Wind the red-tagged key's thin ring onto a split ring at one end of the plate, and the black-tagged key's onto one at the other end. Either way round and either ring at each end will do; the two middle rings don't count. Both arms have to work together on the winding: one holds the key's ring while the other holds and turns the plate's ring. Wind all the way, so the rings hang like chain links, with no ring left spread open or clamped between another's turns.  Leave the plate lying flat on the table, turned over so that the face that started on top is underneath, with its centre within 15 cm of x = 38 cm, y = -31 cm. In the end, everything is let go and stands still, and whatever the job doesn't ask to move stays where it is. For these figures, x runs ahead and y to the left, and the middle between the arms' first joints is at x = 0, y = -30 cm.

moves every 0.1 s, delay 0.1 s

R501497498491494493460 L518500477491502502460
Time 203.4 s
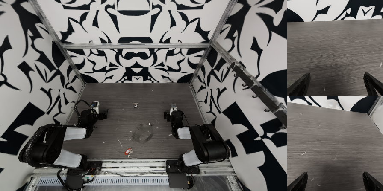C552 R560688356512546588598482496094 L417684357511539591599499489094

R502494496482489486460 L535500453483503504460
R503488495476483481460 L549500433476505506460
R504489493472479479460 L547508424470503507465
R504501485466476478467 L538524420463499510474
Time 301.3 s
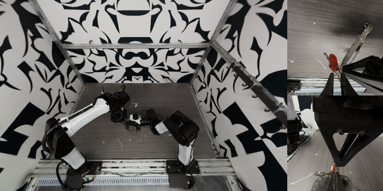C552 R469673321401511495493490599002 L466669323510599499597490520013

L494485500
L495481501
L496479501
L497483500502502498500
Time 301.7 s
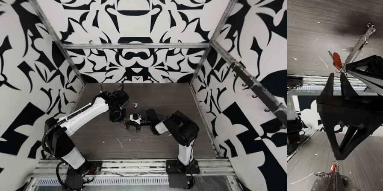C552 R469673321401511495493490599002 L464668322509600497597492522013

L499486500502502498500
L500488500502502498500
L500488501503502498500
L501488501503502498500
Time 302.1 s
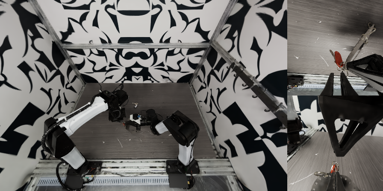C552 R469673321401511495493490599002 L463667322509600496597492522013

L501488501503502498500
L501489501503502498500
L500491501503501498500
L500494500
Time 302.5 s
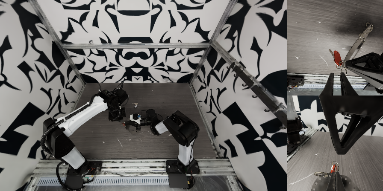C552 R469673321401511495493490599002 L463665322510599498597491521013

L500497500
hold
hold
hold
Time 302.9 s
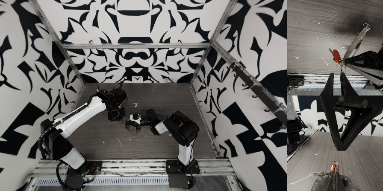C552 R469673321401511495493490599002 L463664322511599499597490520013

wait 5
L497504513501505501500
L493506525503509502500
R506489508499492494499 L490509536504512503500
R513478515499483488499 L488513540504514504500
R519469521498476482499 L488514541504516505500
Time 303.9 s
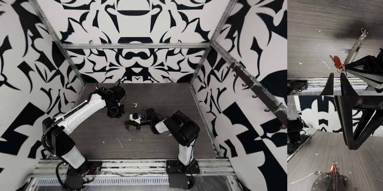C552 R469671323401513492490489599002 L461664329511599501598489514013

R525475515495471477499 L489513542505517505500
R531493504488469471499 L489512542506518505500
R537496504485466467499 L488513542506518505500
R545491510486472467499 L488514542506518505500
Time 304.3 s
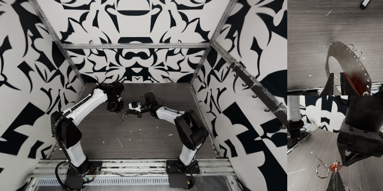C552 R470659333404523482477480595002 L457666340508600503600492500013

R556485515487479466499 L488514543506518505500
R566483514488484467499 L488515543506518505500
R572484512489488467499 L488514543506517505500
R576496508489493469499 L488515543505517505500
